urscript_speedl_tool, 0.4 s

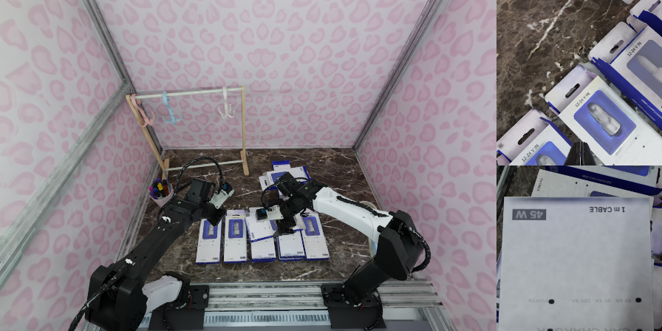R 90 745 335, -49 87 -9, -25 -5 97, 89. L -98 732 379, 44 81 39, 72 -7 -69, 0. Camera 876, 0 77 64, 100 0 0

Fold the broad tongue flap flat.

speedl(in_tool([-0.008, -0.005, 0.007, 0.02, -0.04, 0.01]), a=5) # right
rq_move(28) # right
speedl(in_tool([-0.002, -0.001, 0.001, 0.00, -0.01, -0.01]), a=5) # left
rq_move(255) # left
